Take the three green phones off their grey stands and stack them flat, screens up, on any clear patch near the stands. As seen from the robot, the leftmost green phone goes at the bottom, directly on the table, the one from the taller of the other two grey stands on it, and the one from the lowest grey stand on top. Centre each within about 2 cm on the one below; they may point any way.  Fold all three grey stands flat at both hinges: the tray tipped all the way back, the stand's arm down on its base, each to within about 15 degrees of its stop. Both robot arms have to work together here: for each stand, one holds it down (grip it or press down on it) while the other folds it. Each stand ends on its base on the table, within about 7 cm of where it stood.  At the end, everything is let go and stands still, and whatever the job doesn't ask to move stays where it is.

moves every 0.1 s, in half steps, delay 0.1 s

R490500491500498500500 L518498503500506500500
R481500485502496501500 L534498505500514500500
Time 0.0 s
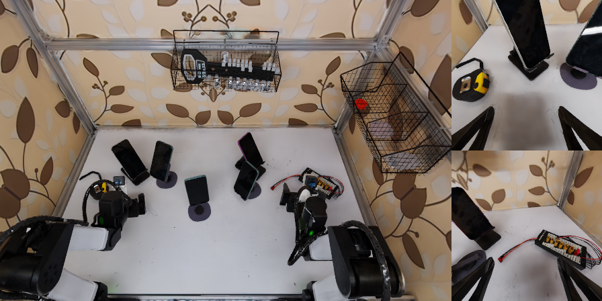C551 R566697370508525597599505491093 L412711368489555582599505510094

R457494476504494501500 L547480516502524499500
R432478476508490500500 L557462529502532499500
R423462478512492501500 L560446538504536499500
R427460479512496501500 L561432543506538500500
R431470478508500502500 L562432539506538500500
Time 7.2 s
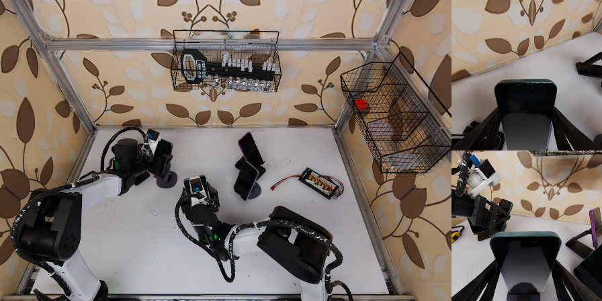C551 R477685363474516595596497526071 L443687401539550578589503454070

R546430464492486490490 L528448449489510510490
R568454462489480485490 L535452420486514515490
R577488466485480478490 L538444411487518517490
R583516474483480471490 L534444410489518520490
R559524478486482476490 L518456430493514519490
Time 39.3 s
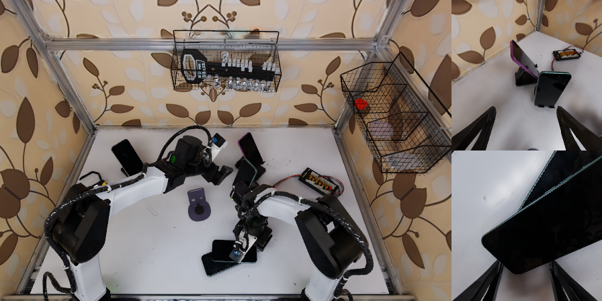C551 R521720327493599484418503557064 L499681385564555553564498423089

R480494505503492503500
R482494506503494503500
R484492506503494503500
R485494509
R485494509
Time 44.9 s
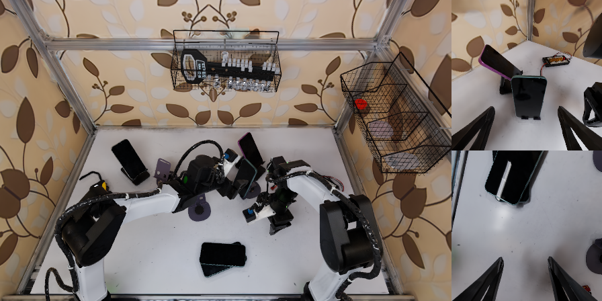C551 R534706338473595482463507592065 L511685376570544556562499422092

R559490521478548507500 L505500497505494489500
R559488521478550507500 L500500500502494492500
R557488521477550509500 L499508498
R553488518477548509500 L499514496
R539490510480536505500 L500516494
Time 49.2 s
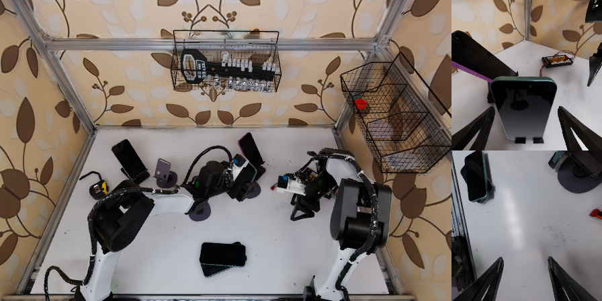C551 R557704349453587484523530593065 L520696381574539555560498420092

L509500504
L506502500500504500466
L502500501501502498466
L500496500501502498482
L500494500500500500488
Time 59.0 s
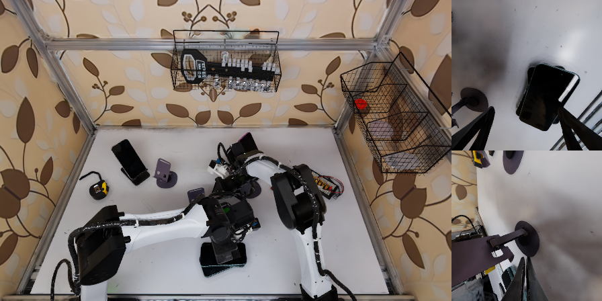C551 R487712364430568480558571540000 L499706326509598517532513406092

R473510501505500514500 L500452556545462462500
R479496503505498512500 L502450554547462461500
R482494499506498510500 L504446557547460461500
R484496498504498507500 L502444554550460459500
R485496496504498507500 L505444551550462459500
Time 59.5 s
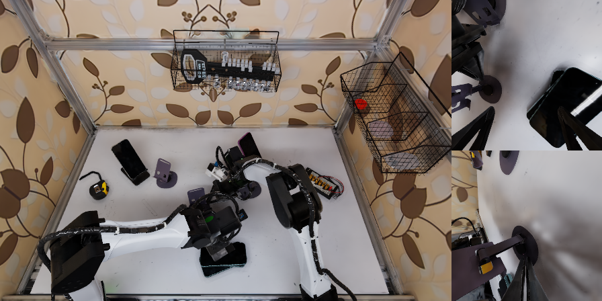C551 R484716364428566481556573539000 L494705332514590541554528420092

R487496495502498507500 L502444548550462459500
R491494496 L500440549550462459500
R494492500 L498438549552460458500
R498494501 L494436546552460458500
R499496502 L493436544552460458500
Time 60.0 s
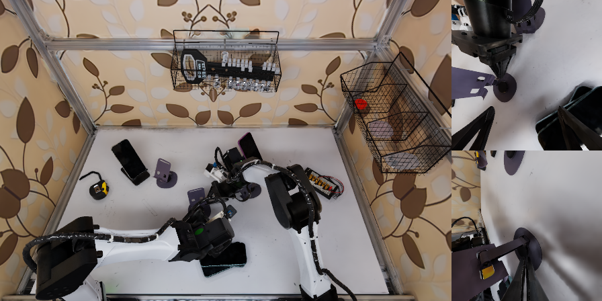C551 R483716364426564481554574540000 L489705337514576564572536441092

R500496500 L491434543553460456500
L489434543553460456500
L487434542553460456500
L486436540553460456500
L482444537550460457500
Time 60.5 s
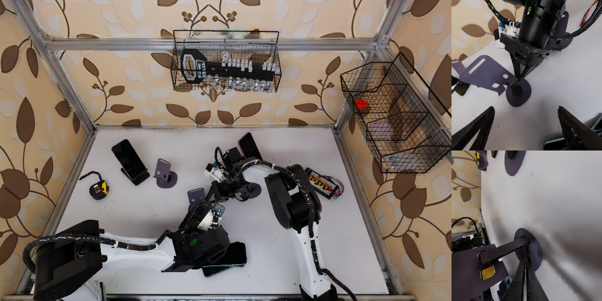C551 R483716364426564481554574541000 L485702343509555583588535467092

L479454534549458461500
L477460533547458461500
L475460533547458461500
L473462532547458461500
L474464530545460462489
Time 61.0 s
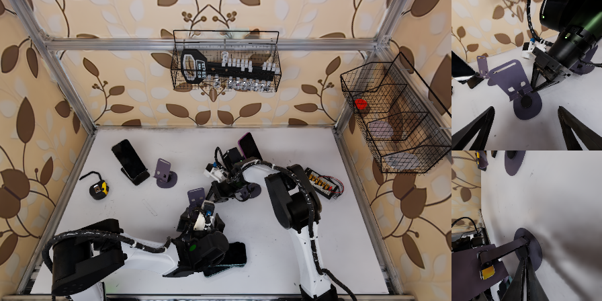C551 R483716364426564481554574540000 L481701348498535594596526492092

L477466527540464467489
L475468526535468470494
L478468521527474474500
L481474516524478479500
L484482512519482484500
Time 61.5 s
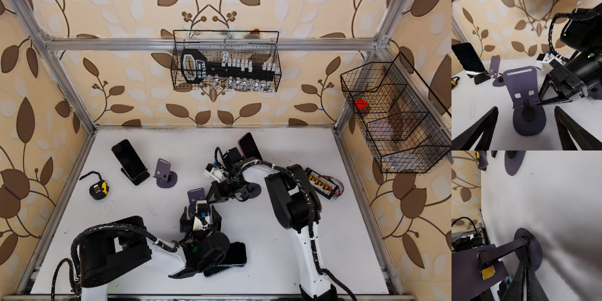C551 R483716364426564481554574540000 L478700352486518597599512512082

L484492512516484486500
L485492511513486489500
L487488509512488493500
L490484506510490494500
L490482506507492496500
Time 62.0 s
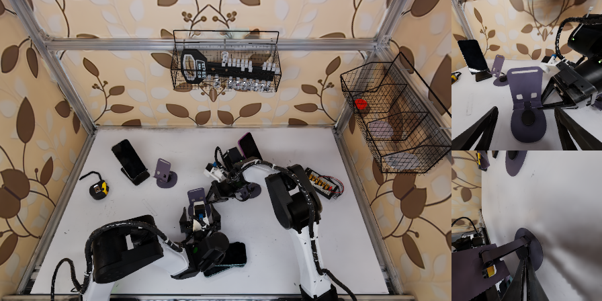C551 R483715364426564481553574541000 L477701353481512597598504519082

L490484506505492497500
L491484504504494499500
L491486504504494499500
L493486504504494499500
L495490503
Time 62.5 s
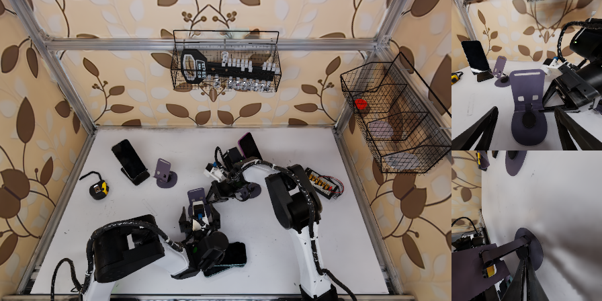C551 R483715364426564481554574541000 L477700353479510597598502521082

L499492502
L502494501
L502496501
L504496501
L504496501
L504498501
L504498501
hold
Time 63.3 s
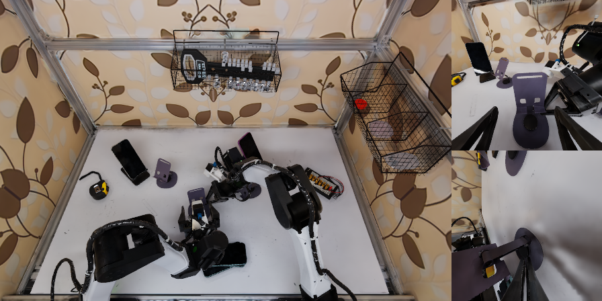C551 R483715364426564481554574541000 L476700354477509597597502523082

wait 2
R502500499500496500500 L493516504494498498500
R503498497501492502500 L485532511488494497500
R503504505501490504500 L494518531485490496500
R499508518502490507500 L506500547481490495500
R498516522502492507500 L506490547485494496500
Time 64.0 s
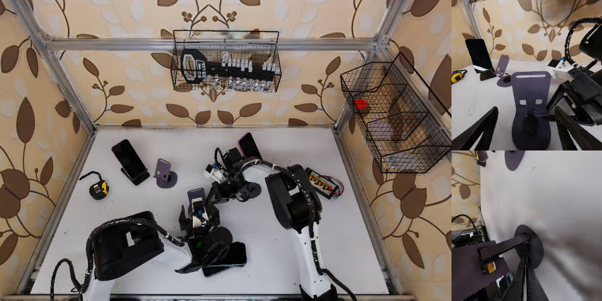C551 R483715363426564479553574542000 L476701357473512595596502527082

R502534515498494506500 L494496538486498498500
R511556497492496498500 L484510523489502501500
R517564492491498494500 L485514517491504502500
R517564490490500491500 L494510509494506500500
R519568489489502487500 L498510501496506501500
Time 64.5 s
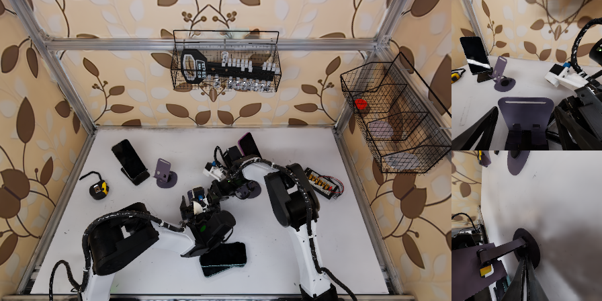C551 R483716365426564479551574545000 L475700364470517594595501531082

R518564492491502487500 L499508498496504501500
R517556496493502488500 L499506498
R515548498492502490500 L499506498
R513544499494502492500 L499506498
R513544497494502492500 L497506497498504501462
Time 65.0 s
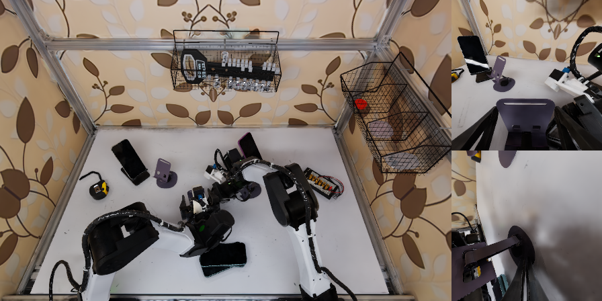C551 R484719364428566478553573544000 L475700365471518594595501530082

R511544499494502492500 L497504497498502499462
R511538499493500494500 L498500499500502500481
R511536499496500493500 L500500500500500500487
R511534499496500491500 L500500500500500500487
R511534499501500488500 L500500500500500500487
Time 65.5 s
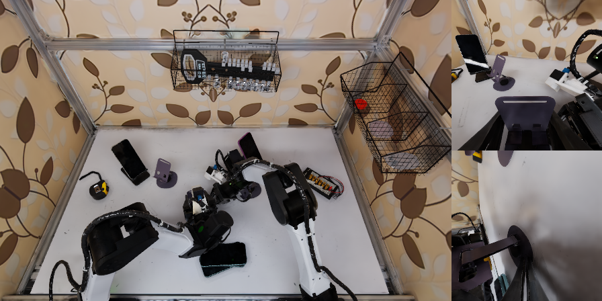C551 R484720363426563476551575541000 L475701364472519594596502529058

R511534499501500488500 L499506498
R511534499501500488500 L499514496498502501490
R511534499501500488500 L498540485487504503490
R511534499501500488500 L497566472478508507490
R512534501501500488500 L495570470464508503490
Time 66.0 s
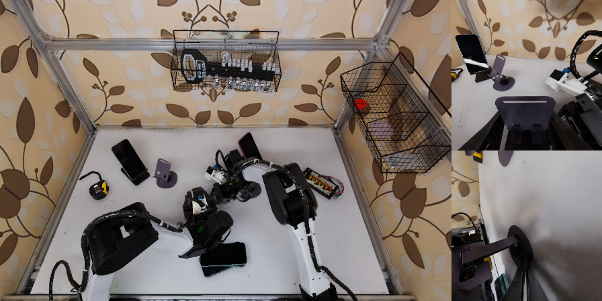C551 R484720363426562476551576541000 L474701364472519594596502528058

R512534501502500486500 L494574467451508500490
R514534504504500485500 L493570469439508497490
R514534504504502485500 L494570467431508495490
R514534504504502485500 L494570466427508494490
R514532504504502485500 L495568462425508493490
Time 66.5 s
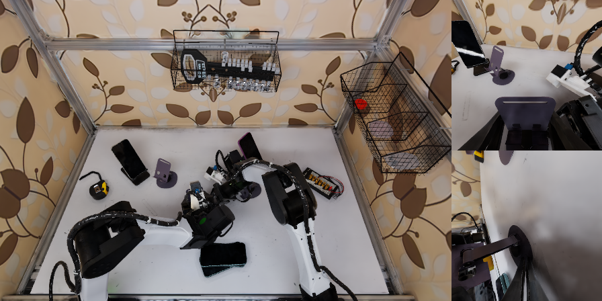C551 R484720363425561475550577540000 L474701364473534590596502528058

R514532504504502485500 L494566459425508493490
R514532504504502485500 L495566455423508493490
R514532504504502485500 L496564451423508493490
R514532504504502485500 L497560450423506493490
R514532504504502485500 L497558448421506492490
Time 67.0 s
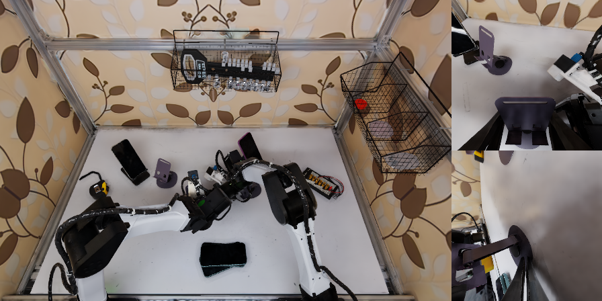C551 R484720363425561475550577540000 L474702365479563575597502525058

R514532504504502485500 L497556448422506490490
R513532505506502485500 L498552446423506493490
R515534506506502485500 L499550446425506493490
R515534506506502485500 L501548447425506493490
R515534506506502485500 L501544447427506494490
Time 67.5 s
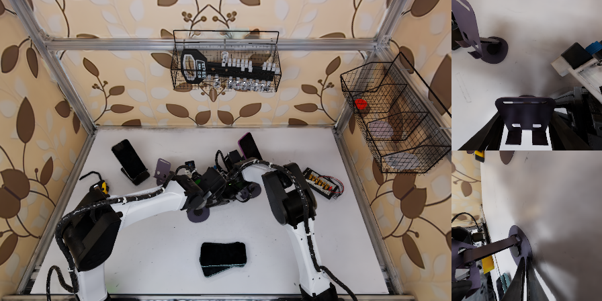C551 R483720363425561474549577540000 L474703365487585551597501523058

R515534506506502485500 L504540460431506495490
R515534506506502485500 L507534473435506496490
R515534506506502485500 L509530482456506501490
R515534506506502485500 L510526486480506505490
R515534506506502483500 L512526476504506507490
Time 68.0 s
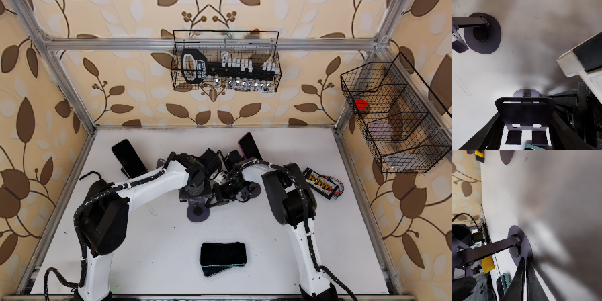C551 R483720363425561474549577540000 L474704365491596527597503522058

R515534506506502483500 L509526471520506511490
R515534506506502483500 L511526466531506514490
R515532506506502485500 L511528466537504516490
R515532506506502485500 L513528466539502516490
R515532506506502485500 L513530466542502515490
